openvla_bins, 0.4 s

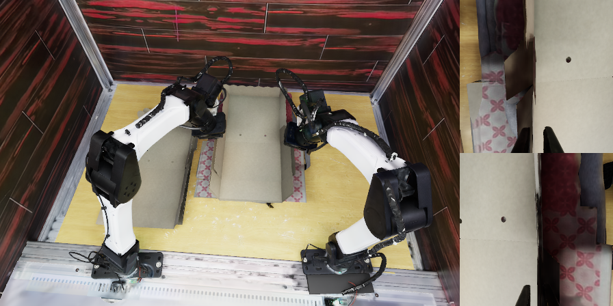R 188 -35 906, -28 16 95, 93 27 24, 12. L -38 -58 911, 31 32 90, 95 -11 -29, 10. Camera 889, -1 -54 -84

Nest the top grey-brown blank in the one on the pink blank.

136 125 99 127 128 128 34 118 119 101 127 128 128 24
